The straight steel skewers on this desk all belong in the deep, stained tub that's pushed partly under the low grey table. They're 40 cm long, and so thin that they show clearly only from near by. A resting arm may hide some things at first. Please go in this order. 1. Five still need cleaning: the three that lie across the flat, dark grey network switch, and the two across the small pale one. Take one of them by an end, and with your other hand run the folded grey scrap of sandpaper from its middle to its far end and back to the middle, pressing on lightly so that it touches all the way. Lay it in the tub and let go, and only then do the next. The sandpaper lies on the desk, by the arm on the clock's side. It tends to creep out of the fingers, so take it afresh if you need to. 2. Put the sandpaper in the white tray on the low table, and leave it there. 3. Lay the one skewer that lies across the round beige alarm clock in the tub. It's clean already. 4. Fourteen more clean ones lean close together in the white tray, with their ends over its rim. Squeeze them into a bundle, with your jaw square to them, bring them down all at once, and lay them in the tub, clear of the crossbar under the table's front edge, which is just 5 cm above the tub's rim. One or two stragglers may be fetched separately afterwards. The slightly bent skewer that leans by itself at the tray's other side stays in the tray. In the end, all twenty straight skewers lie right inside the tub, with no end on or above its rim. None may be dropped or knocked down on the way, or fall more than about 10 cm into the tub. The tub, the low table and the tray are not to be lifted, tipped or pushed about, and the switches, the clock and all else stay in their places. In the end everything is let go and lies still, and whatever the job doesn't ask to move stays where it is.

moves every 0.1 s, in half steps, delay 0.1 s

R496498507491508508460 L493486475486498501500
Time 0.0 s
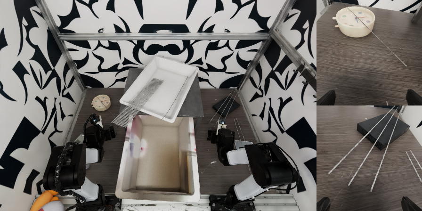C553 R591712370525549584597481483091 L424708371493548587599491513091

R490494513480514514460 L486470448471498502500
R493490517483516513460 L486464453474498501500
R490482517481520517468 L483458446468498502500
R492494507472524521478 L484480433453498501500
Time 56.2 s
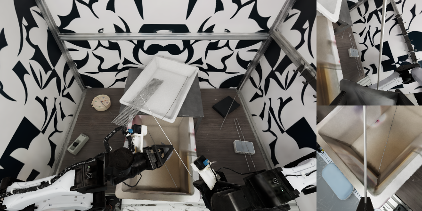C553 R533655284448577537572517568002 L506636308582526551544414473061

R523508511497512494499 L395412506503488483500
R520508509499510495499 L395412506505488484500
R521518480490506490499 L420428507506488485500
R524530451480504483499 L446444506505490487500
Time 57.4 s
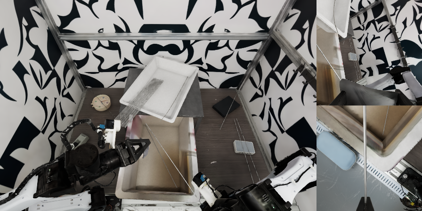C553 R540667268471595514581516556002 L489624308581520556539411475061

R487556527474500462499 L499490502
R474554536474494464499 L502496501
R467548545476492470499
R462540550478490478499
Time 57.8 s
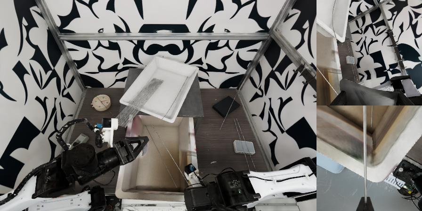C553 R536674277492600505589505546002 L489622309580517557537411475061

R460528544481488484499 L504504498
R456522548484490491499 L502504497
R455522553485492494499 L502504497
R459526555488494493499 L504506498
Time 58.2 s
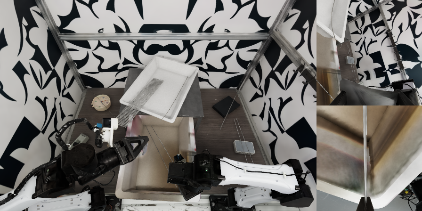C553 R530679287501600498590500543002 L489622309580517557537411474061

R460540549491496495499 L503506499
R460552541495496497499 L501506498
R473540526 L501506498
R478548515499496502499 L501506498
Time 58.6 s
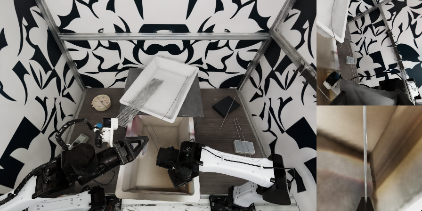C553 R523685295503600496591499541002 L489622309580517557537411474061

R483556506501498503499 L503506499
R487574499502500501499 L503506499
R486582496503502499499 L503506499
R485578498504502500499 L502504501
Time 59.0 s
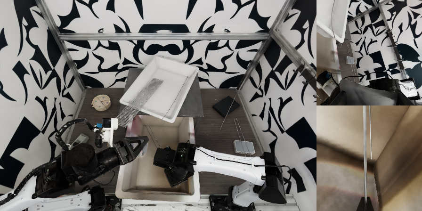C553 R521693296501600497592500539002 L489622309580517557537411474061

R484570500506502501499
R487560499506502501499
R493544500
R496538500
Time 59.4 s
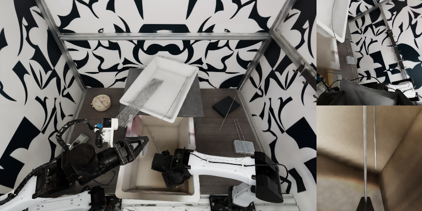C553 R519701296499600499593501538002 L489622309580517557538411474061

R500536500504500498499
R504538498
R507540495
R507538495503498495499
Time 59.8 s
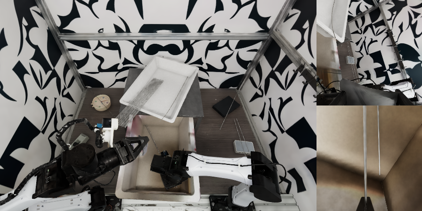C553 R517703297498600500593502536002 L489622308580517557537411474061

R507536495
R507536495503498495499
R509530496
R512526495
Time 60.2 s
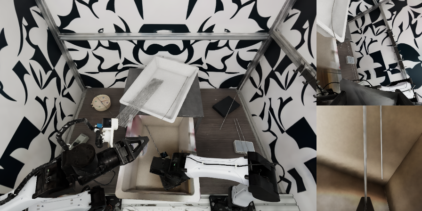C553 R516706297497600502593502536002 L489622308580517557537411474061

R514520496501498494499
R514518496501498494499
R515518495501498494499
R514516496500498493499
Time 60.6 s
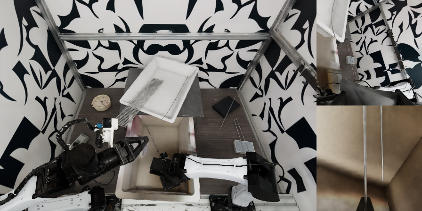C553 R517707297498600502593501536002 L489623308580517557538411474061

R508510498
R503504499
hold
hold
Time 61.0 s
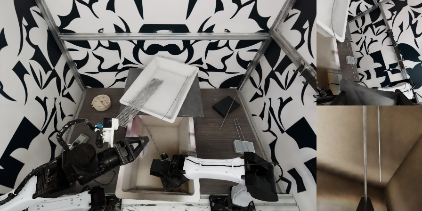C553 R518709296500600502593499536002 L489623308580517557538411474061

hold
R503500499500498500520
R503500499500498500520
R503500499500500500515
hold
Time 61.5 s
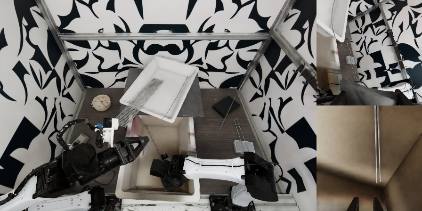C553 R518709296500600502593499536020 L489623308580517557538411474061

hold
hold
R507452500505494503500
R514404499510490506500
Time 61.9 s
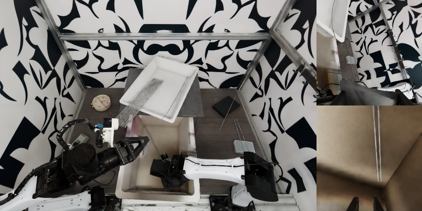C553 R518709296500600502593499537020 L489623308580517557538411474061

R521360503514488508500
R525334508516488512500
R552348526517496507500
R582372538516502500500
